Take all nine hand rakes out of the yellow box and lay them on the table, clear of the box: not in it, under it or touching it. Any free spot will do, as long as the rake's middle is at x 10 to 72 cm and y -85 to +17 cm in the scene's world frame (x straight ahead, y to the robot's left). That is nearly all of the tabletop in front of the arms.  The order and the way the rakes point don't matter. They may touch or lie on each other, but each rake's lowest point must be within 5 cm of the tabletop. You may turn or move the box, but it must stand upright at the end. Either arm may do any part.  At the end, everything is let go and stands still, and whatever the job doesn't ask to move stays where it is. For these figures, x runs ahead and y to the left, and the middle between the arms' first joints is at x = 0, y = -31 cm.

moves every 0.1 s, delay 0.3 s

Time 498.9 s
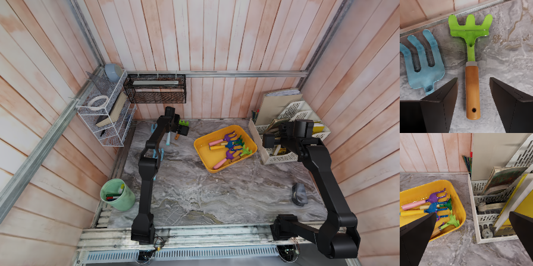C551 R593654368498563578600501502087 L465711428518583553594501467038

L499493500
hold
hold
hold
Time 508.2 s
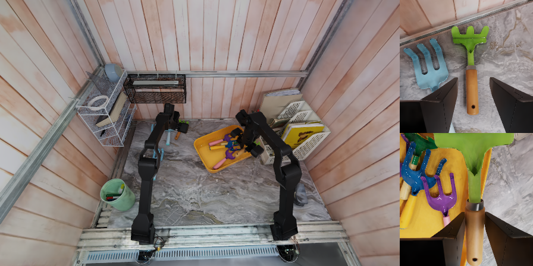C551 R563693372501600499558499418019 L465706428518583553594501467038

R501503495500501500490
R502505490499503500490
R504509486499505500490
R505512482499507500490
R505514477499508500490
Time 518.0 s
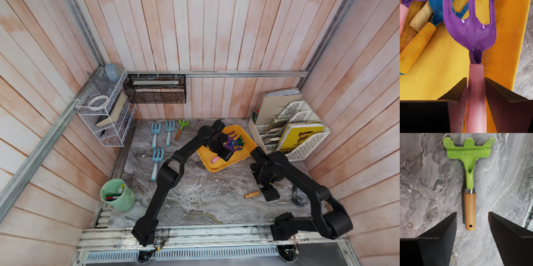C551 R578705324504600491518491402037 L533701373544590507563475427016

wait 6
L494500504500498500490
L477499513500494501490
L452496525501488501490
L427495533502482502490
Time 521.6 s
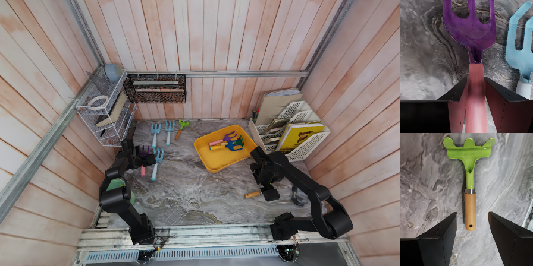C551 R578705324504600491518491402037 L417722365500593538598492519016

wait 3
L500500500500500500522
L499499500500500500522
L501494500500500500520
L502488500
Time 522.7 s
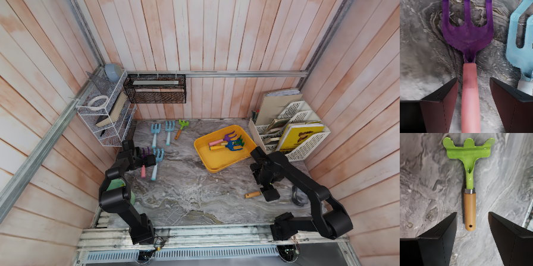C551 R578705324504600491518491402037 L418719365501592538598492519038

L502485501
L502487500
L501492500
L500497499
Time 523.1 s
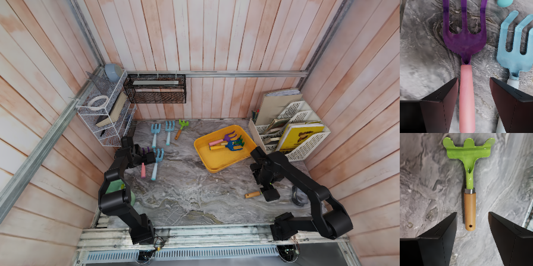C551 R578705324504600491518491402037 L419713366501592538598492519038

hold
hold
L505499504500503500500
L518497516501512501500
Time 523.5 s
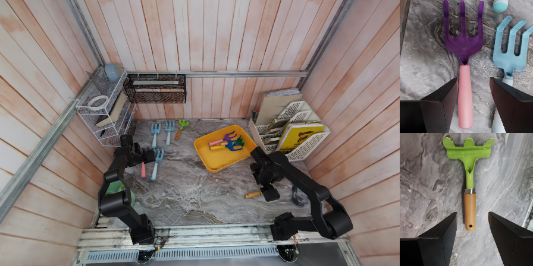C551 R578705324504600491518491402037 L419711366501592538598492519038

L538491533504524503500
L559487544507536504500
L579485548509544505500
L597484546511549506500
L612485539513552506500
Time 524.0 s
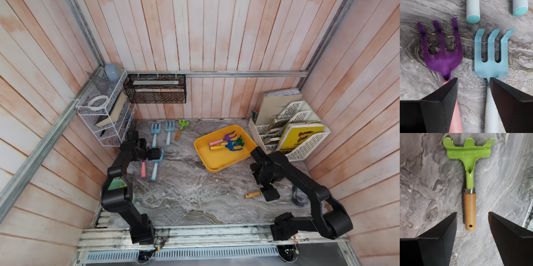C551 R578705324504600491518491402037 L432708377509591541599495489038

L620486526514553505500
L620488511514551504500
L612490499514546503500
L598492490513539502500
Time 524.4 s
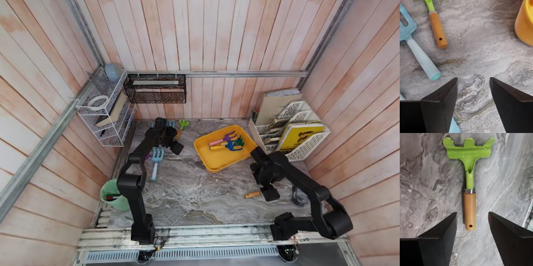C551 R578705324504600491518491402037 L475703394533585540568508427038

L574494488510529501500
L544497490506517500500
L517499496502507500500
hold
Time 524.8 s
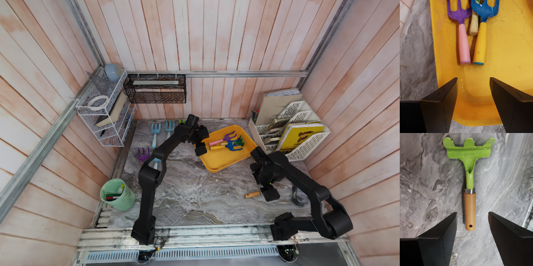C551 R578705324504600491518491402037 L516700392551580530518524405038

hold
hold
hold
hold
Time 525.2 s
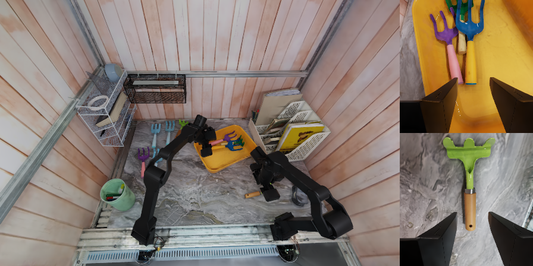C551 R578705324504600491518491402037 L520700391553580528513525404038

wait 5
L505506502
L516521511
L528538518
L536549520
L532549516
L522535509
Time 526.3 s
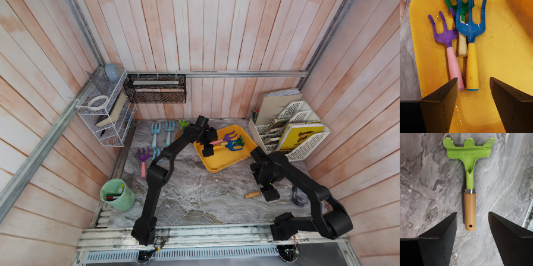C551 R578705324504600491518491402037 L526707394553580528512526404038

L509515505
L501502502
hold
hold
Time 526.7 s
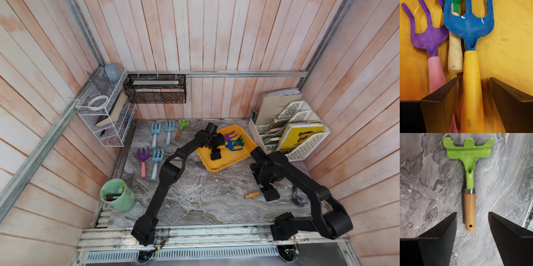C551 R578705324504600491518491402037 L535722398553580528512526404038

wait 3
L500500500500499500462
L499500501500499500462
L500500500500500500478
L500500500500500500483
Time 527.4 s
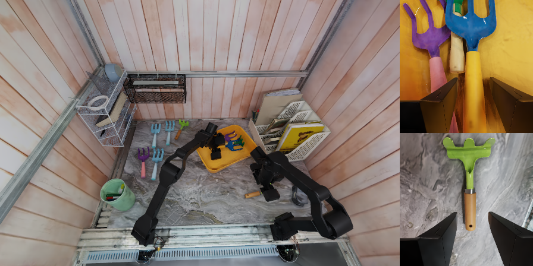C551 R578705324504600491518491402037 L535722398553580528512526404022

L500500500500500500483
L500500501501500500483
hold
hold
hold
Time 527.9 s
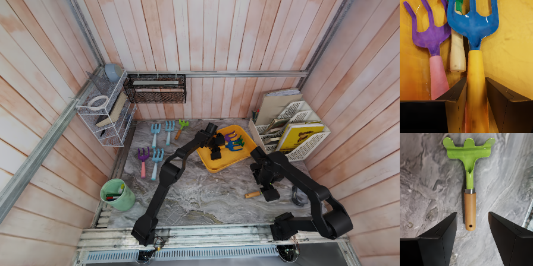C551 R578705324504600491518491402037 L535722399553580528513526404018

hold
L501486500
L501455501501500499490
L500430499503500498490
L498437498503500498490
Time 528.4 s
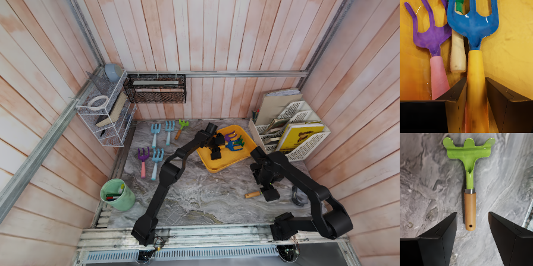C551 R578705324504600491518491402037 L535721399553580528513526404018

L499471497
L498495499
L500504500
L500501500
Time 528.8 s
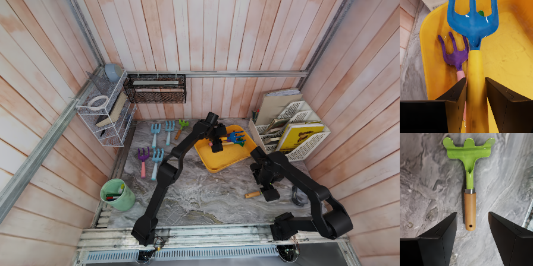C551 R578705324504600491518491402037 L535699399555578531513529405018

L500500500
hold
hold
hold
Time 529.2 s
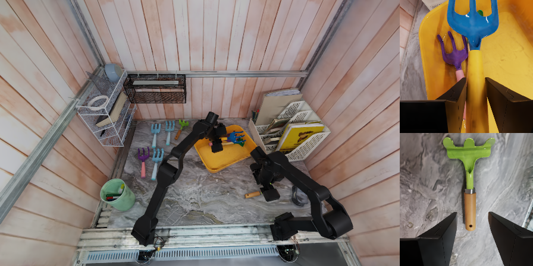C551 R578705324504600491518491402037 L535700398554578530513528405018

L498499501500498500490
L493497501499495500490
L486497499498492500490
L476494499497487500490
L469493498496483500490
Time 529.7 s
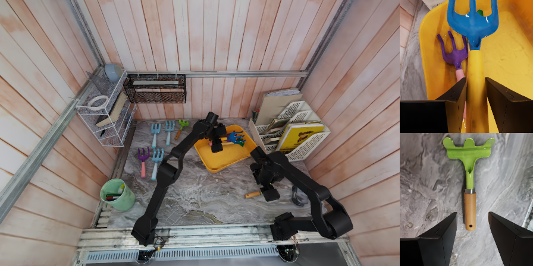C551 R578705324504600491518491402037 L534700398553579531515528405018

L463492496495479499490
L457493492495477499490
L453494488495474499490
L450496484495472498490
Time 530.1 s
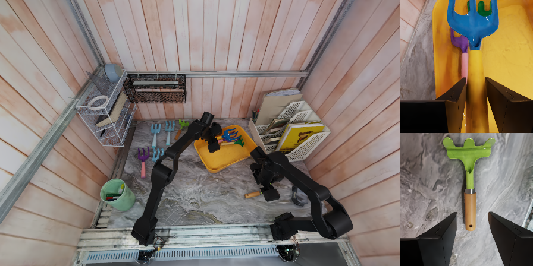C551 R578705324504600491518491402037 L522697397545580538535523409018

L446498481496471497490
L445500477497471497490
L444502474498470497490
L444506471498470497490
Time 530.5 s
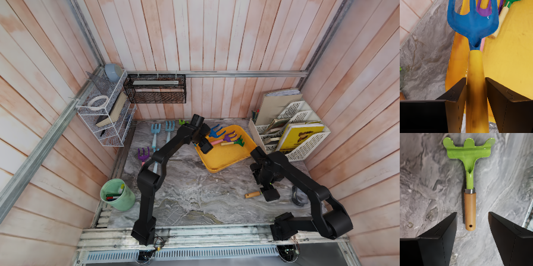C551 R578705324504600491518491402037 L502694391530582548567518428018

L447507469499471496490
L451510469500473496490
L455511469501475496490
L460512471502478497490
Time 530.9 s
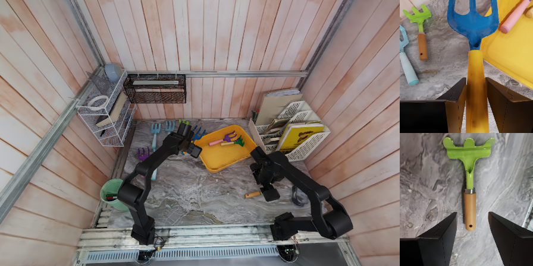C551 R578705324504600491518491402037 L480695379512582555591514460018

L466512474502481497490
L473509478501484498490
L480507483501488498490
L489504490501493499490
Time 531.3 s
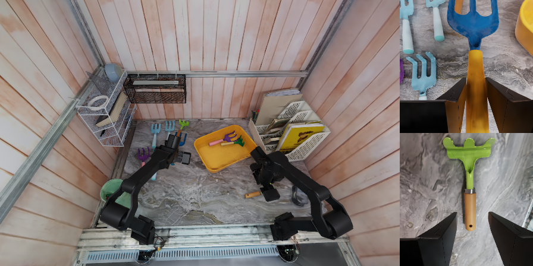C551 R578705324504600491518491402037 L464699367497581559599511490018

L495502496
hold
hold
hold
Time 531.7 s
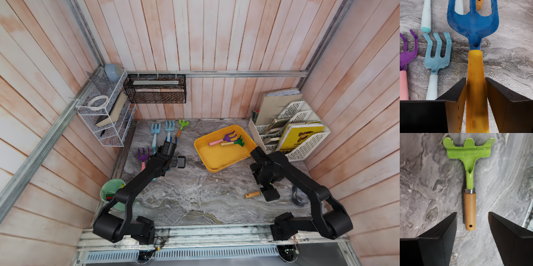C551 R578705324504600491518491402037 L458701363492580559600509502018

hold
L500505501
L501519503
L501533504
L501542503
L500543500
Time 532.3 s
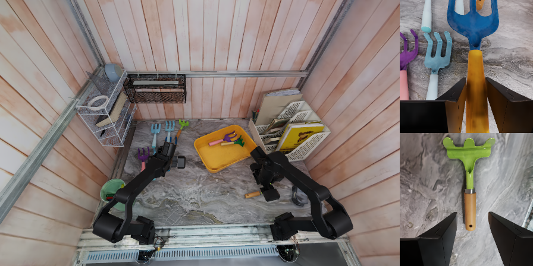C551 R578705324504600491518491402037 L458703363491580559600509502018

L500537497
L499523497
L499510499
L500502500
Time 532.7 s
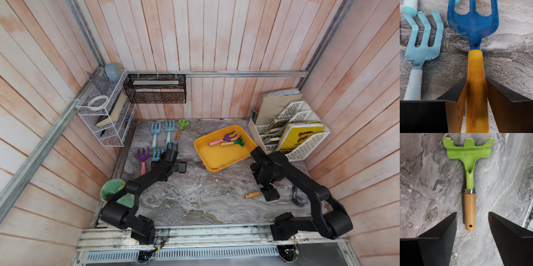C551 R578705324504600491518491402037 L458720363491580559600509502018

hold
hold
hold
hold
